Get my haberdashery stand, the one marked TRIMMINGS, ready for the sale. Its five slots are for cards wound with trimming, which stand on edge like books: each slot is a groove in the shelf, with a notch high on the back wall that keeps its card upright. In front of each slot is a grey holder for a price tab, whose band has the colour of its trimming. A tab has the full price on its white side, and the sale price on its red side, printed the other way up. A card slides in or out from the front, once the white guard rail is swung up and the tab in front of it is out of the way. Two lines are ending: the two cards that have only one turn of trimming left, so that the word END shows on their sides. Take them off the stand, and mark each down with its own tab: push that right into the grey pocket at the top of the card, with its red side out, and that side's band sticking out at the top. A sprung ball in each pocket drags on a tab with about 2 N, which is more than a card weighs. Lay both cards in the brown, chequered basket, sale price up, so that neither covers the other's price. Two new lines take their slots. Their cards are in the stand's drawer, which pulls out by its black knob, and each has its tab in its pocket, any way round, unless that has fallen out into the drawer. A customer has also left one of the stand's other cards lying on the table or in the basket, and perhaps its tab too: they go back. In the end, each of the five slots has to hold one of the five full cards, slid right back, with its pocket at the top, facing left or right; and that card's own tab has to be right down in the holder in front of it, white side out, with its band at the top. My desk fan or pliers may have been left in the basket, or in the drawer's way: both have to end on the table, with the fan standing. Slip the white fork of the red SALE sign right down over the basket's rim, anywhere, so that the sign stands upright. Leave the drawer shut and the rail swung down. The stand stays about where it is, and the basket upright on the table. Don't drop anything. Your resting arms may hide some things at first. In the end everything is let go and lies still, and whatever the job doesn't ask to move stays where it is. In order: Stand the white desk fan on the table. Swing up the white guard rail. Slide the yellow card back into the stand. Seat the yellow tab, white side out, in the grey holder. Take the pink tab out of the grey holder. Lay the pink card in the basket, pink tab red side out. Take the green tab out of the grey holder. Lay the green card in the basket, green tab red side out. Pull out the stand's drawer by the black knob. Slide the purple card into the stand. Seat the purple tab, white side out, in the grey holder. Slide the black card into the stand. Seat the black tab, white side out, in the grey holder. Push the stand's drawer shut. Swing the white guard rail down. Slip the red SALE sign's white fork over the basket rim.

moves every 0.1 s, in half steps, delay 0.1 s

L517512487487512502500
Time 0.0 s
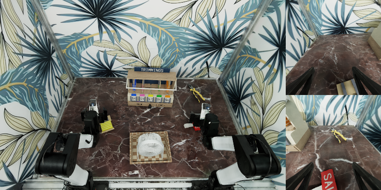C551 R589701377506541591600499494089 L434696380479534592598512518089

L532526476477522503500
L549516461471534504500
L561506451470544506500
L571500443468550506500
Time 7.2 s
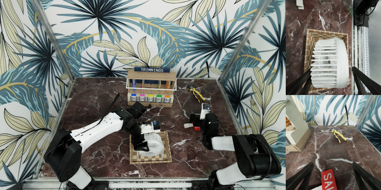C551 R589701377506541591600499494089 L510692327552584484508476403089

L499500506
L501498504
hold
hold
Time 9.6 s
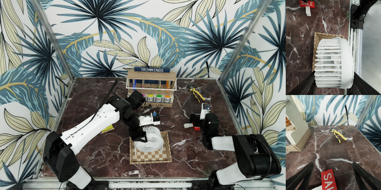C551 R589701377506541591600499494089 L504674331549586487514477404064

L446478536504486493490
L437482546506484491490
L452484535506488491490
L453488531504490491490
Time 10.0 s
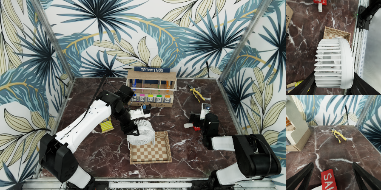C551 R589701377506541591600499494089 L495673338550586494524479405064

L449494530502488492490
L435498538500482492490
L449500530500486492490
L451500529500488492490
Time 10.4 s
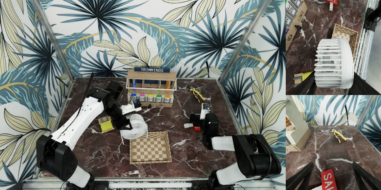C551 R589701377506541591600499494089 L486673344550586499532481407064

L451502531500486492490
L441504541498482491490
L452506535498484491490
L454508535498486491490
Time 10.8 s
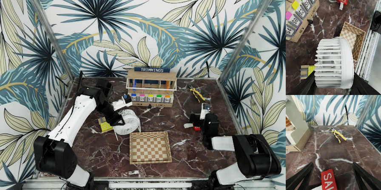C551 R589701377506541591600499494089 L477674350550586506542481411064

L453506539500484492490
L440506551500480490490
L454502546502484492490
L455498550504484491490
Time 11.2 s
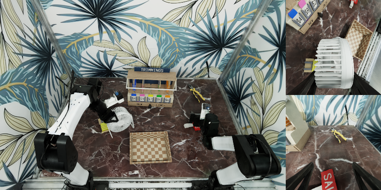C551 R589701377506541591600499494089 L465678356549587509553479418064

L452494553508484491490
L438494561508478491490
L450496553508482491490
L451496551506482491490
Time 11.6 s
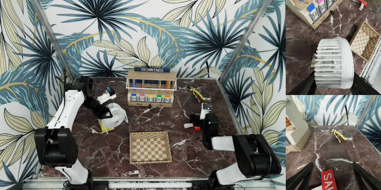C551 R589701377506541591600499494089 L456679363547587515562479424064

L448498553506482491490
L434498562506476491490
L449496551506482493490
L451496551506482493490
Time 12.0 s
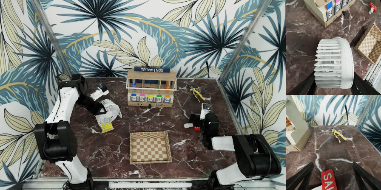C551 R589701377506541591600499494089 L447681370546587520569480431064

L446496552506480493490
L432498562506474493490
L443500550504476493490
L445500550504476493490
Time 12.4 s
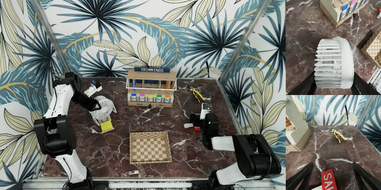C551 R589701377506541591600499494089 L439682376544587524575480437064

L440498551504476493490
L427498558506472493490
L441498547506478493490
L442500545504478493490
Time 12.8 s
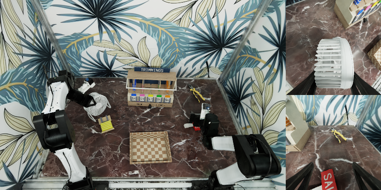C551 R589701377506541591600499494089 L428684383540586530582480447064

L439498549504478493490
L425500556504472493490
L441500539504478493490
L443500539503478495490
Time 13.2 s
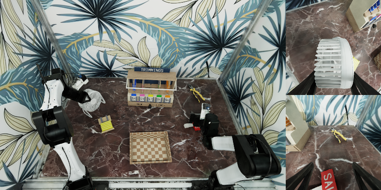C551 R589701377506541591600499494089 L420684390538586534587480455064

L446496542505480495490
L441494549507480497490
L450498533505484497490
L460508524505488497490
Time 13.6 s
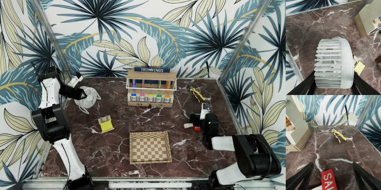C551 R589701377506541591600499494089 L412685396535585539591480462064

L467514522507492497490
L468516526508492500490
L473520523508494500490
L478520518506494499490
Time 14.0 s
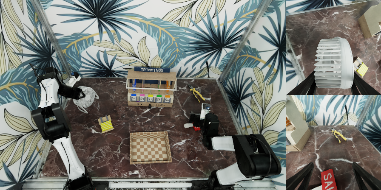C551 R589701377506541591600499494089 L409687397534585540591480464064

L483522511505496497490
L484526507
L487526503
L487526502499496496490
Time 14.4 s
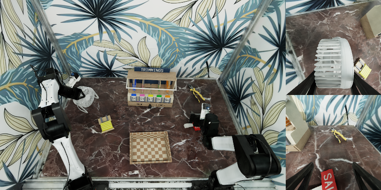C551 R589701377506541591600499494089 L409689398534585541591481464064

L490522500499496496490
L489514502
L489512502
L487510503
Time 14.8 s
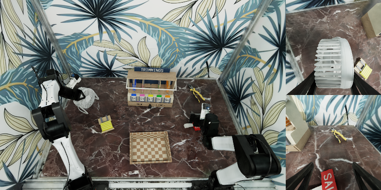C551 R589701377506541591600499494089 L409691398534585540591480464064

L487510503
L489510504
L493508503
L500504502
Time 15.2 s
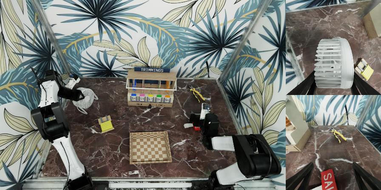C551 R589701377506541591600499494089 L407692398533585541592480466064

L504500501
L506498501
L506496501
L504496501
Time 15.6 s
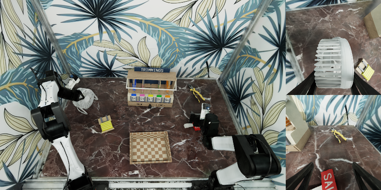C551 R589701377506541591600499494089 L407693398534585541592480466064

L504496501
hold
hold
hold
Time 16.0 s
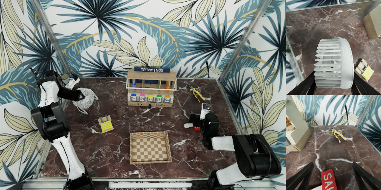C551 R589701377506541591600499494089 L407693398534584541592479466064

hold
R497494504501500486500 L500498500500500500525
R494490507503500474500 L500498500500500500525
R476482516504498460500 L500498500500500500522
R461476523506494450500
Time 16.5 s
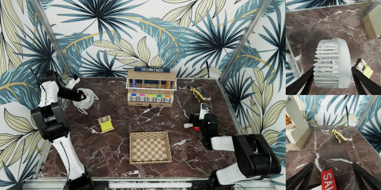C551 R588702377507541591600493496089 L408692399535584541591478466086

R453466531509494445500 L497492487496500501500
R456458534512494443500 L495484476494502501500
R458456534514496444460 L489464463492502498500
R458458534514496442460 L481446453492502498500
